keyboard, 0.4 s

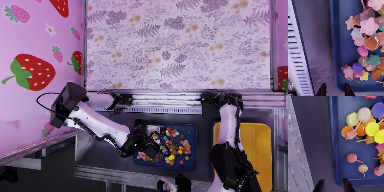R 86 613 -414, 2 100 1, 4 -1 100, 24. L -106 622 -151, 2 100 1, -4 1 -100, 24. Camera 701, -17 98 2, 98 17 0

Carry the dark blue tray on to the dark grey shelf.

-
